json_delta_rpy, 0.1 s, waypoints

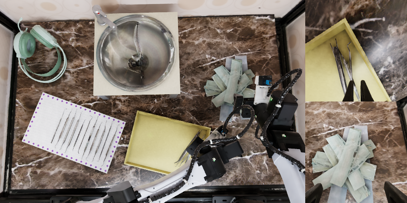R 401 -332 115, 63 0 -78, 1 -100 1, 94. L 210 -161 47, 7 -7 -99, -69 -73 0, 9. Camera 282 2 885, 13 1 -99, -1 -100 -2

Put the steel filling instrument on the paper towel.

{"right": {"position": {"x": -0.5, "y": 0.2, "z": -0.1}, "rotation": {"roll": 0.0, "pitch": -0.3, "yaw": 0.0}}, "left": {"position": {"x": 6.4, "y": 3.0, "z": -3.5}, "rotation": {"roll": 0.9, "pitch": 0.5, "yaw": 0.1}}}
